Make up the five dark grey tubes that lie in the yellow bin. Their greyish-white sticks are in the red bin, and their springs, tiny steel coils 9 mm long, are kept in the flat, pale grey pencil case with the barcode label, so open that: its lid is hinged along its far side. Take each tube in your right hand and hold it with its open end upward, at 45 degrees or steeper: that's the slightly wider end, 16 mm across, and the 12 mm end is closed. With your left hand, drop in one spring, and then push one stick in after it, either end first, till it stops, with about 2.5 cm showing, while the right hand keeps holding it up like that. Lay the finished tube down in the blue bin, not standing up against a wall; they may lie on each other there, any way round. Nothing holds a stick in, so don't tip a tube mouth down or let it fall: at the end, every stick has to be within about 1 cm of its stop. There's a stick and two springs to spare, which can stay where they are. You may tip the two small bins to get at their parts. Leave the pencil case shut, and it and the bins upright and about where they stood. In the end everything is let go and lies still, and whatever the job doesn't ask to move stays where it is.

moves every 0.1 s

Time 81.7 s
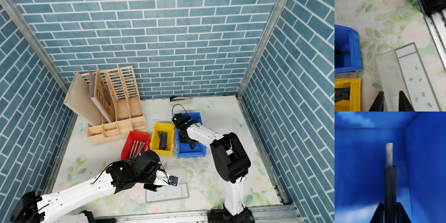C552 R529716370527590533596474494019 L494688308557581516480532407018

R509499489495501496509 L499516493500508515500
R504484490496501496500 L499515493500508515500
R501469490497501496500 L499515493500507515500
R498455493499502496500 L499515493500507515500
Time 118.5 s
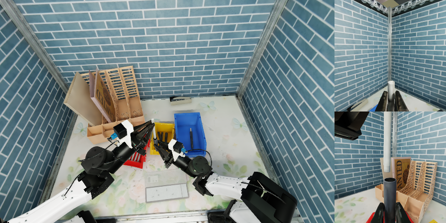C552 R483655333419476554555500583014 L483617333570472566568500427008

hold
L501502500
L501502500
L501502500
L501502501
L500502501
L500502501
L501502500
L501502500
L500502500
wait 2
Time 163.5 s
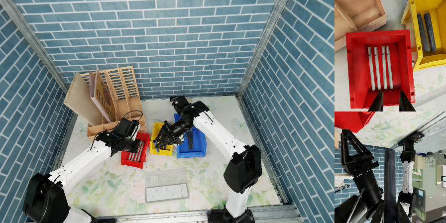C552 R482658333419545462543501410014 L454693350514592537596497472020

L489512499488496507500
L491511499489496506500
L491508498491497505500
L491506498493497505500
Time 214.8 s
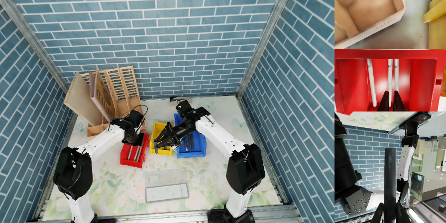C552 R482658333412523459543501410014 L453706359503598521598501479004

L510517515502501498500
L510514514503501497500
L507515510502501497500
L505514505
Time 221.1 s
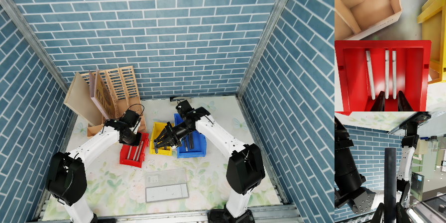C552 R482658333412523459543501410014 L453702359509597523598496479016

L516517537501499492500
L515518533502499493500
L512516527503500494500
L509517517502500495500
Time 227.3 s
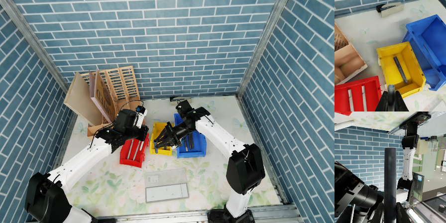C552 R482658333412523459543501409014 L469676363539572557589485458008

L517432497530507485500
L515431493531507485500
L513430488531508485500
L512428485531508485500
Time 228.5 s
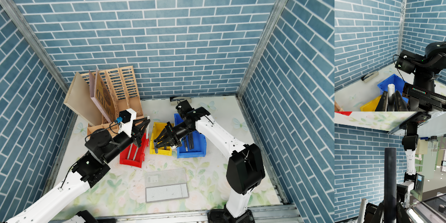C552 R482658333412523459543501409014 L477629345567501574574497433008

L493437457526506484500
L495443460524503484500
L503464470517502488500
L507482481511500492500
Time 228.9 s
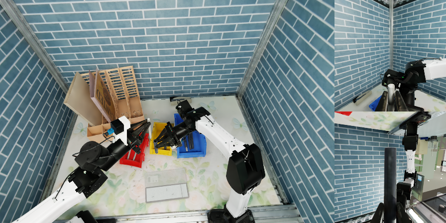C552 R482658333412523459543501409014 L480618334572481567568501427008

L506493491507499495500
L505497495505498496500
L500495496505498497500
L498494495505498496500
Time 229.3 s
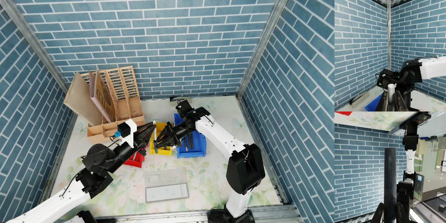C552 R482658333412523459543501409014 L485621334572480566568501427008

L496493494505499496500
L497496494504499497500
L497497494504499497500
L497496494504499497500
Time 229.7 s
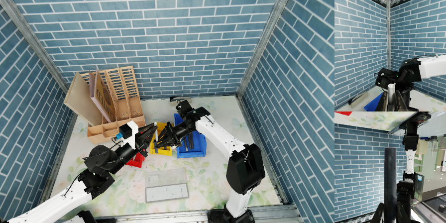C552 R482658333412523459543501409014 L486622333572480566568501426008

L495496495504499497500
L494496496504499497500
L493494496504499497500
L493494496504499497500
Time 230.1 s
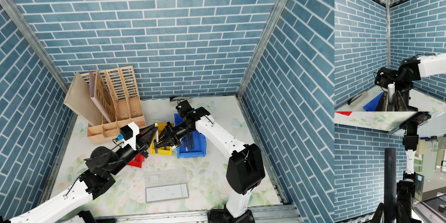C552 R482658333412523459543501409014 L486623333572480566568501426008

L494494496504499498500
L494494496504499498500
L494494496504499498500
L494494496504499498500
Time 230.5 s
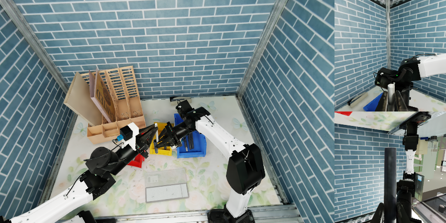C552 R482658333412523459543501409014 L486623333572479566568502426008

L494494496503499498500
L495494497
L496494498
L497494498
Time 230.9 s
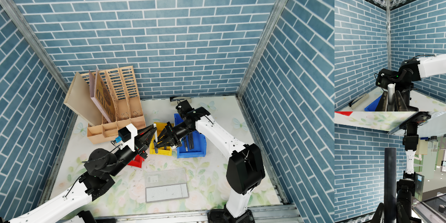C552 R482658333412523459542501409014 L485623332572477566568503427008

L498496499
L499498499
hold
hold
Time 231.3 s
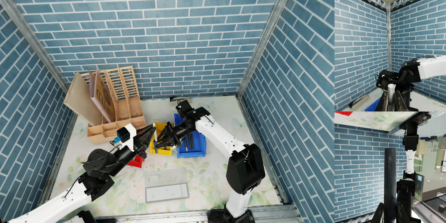C552 R482658333412523459542501409014 L484622332571476566568503427008

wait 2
L495496497501500499500
L490491493502500497500
L492494495
L497499499501501499500
L503506504499501501500
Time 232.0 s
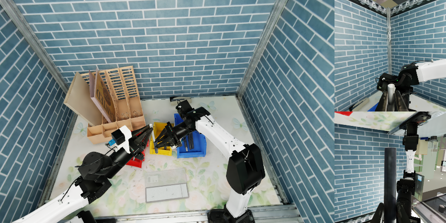C552 R482658333412523459542501409014 L482619330571472565568503427008

L505511506497501503500
L506513507497500503500
L505512507497500503500
L504511506497500502500
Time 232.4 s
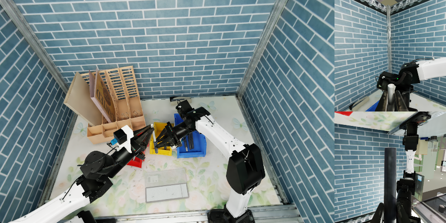C552 R482658333412523459542501409014 L483621330571474566568503427008

L503509504
L503508504
L503507504
L503506503
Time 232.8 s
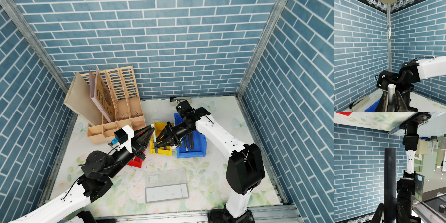C552 R482658333412523459542501409014 L483622331571475566568503427008

L502505503
L501503502
L500502502
L500502501
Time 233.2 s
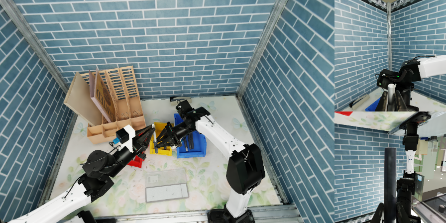C552 R482658333412523459542501409014 L484622332571476566569503427008

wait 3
L499499499
L498498499501501500500
L499499499
L500501499500500501500
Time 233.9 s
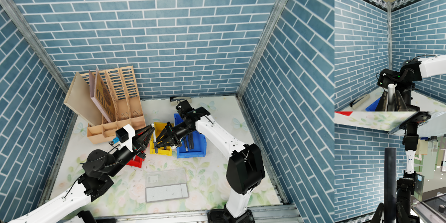C552 R482658333412523459542501409014 L483623332571476566569502427008

L501502500500501500500
L501503501
L501505502
L500505503
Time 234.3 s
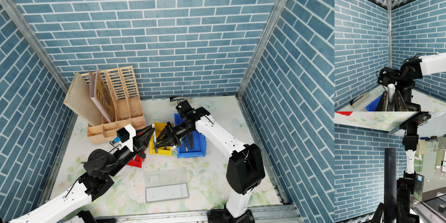C552 R482658333412523459542501409014 L483625333571478566568502427008

L500503502
L499500502503500498500
L499501500503500498500
L499502498
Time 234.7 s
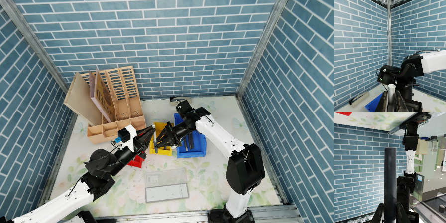C552 R482658333412523459542501409014 L484627333572478566568502427008

L499503498
L499499498
L499496498
L499494498
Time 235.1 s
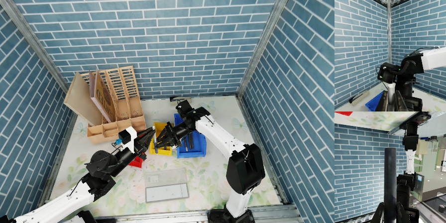C552 R482658333412523459542501409014 L483629333572478566568502427008

L500495498
L500495498
L500495498
L500496499
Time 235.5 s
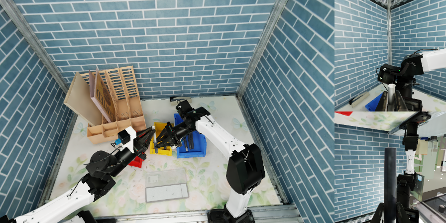C552 R482658333412523459542501409014 L483628333571476566568502427008

L500498499
hold
hold
hold
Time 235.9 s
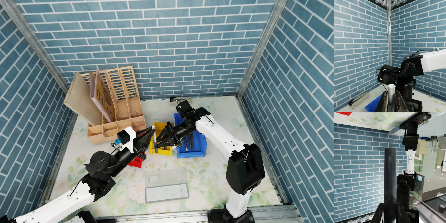C552 R482658333412523459542501409014 L483628333571476566568502427008

hold
L501503500500500501500
L501508499
L502516500499500502500
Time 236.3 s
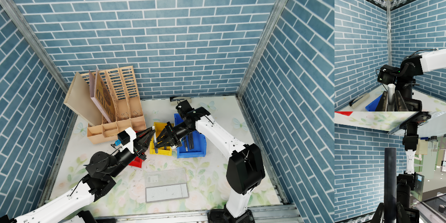C552 R482658333412523459542501409014 L483628333571475565568503427008

L503524500498501503500
L503527501
L501527500
L500527500
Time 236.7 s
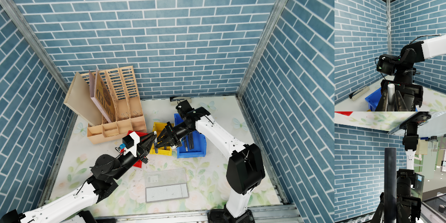C552 R482658333412523459542501409014 L484638333572480566568503427008

L498525500501500499500
L498515500
L499513500501500500500
L500512501
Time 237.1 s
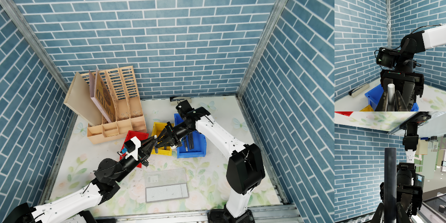C552 R482658333412524459542501409014 L484644333572479566568504427008

L500512500
L500513501499500501500
L501513501
L501509501
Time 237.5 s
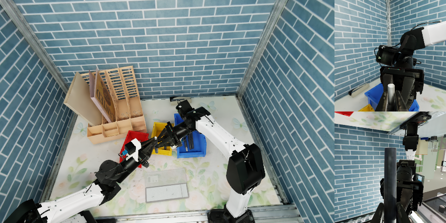C552 R482658333412524459542501409014 L484647333572478566568504427008

L501508501
L500508501497500502511
L500508501497500502511
L500508501497500502508
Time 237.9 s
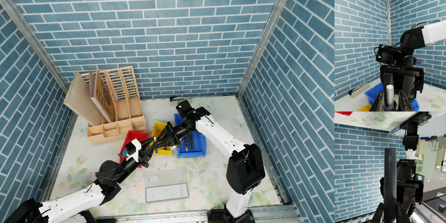C552 R482658333412523459542501409014 L484647333572478566568504427018

L501505501
L501503501
L500502501
L498499498
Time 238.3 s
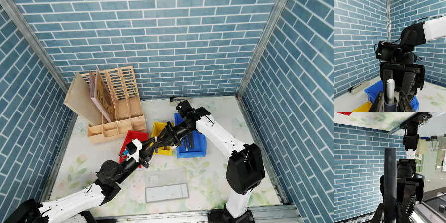C552 R482658333412523459542501409014 L484649333572480566568504427018

L496497496
L494495494
L491493493
L493492493
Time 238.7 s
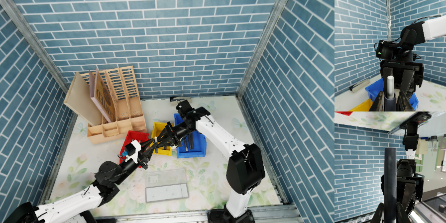C552 R482658333412523459542501409014 L483649332572481566568504427018

L495494495
L498496497
L499498498
L499497498
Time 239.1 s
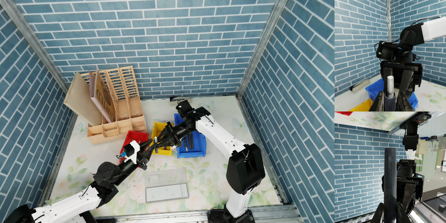C552 R482658333412523459542501409014 L482649331572481566568504427018

L498496498
L499496498
L499496499
L500498499
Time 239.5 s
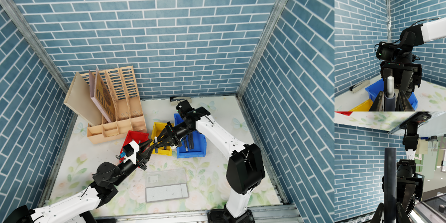C552 R482658333412523459542501409014 L482648331572481566568504427018

hold
hold
hold
hold
hold
L499498500
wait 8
R502503500504499497490 L499500499
R504506500507498494490 L497500498500500501500
R508510501514496490490 L497501496
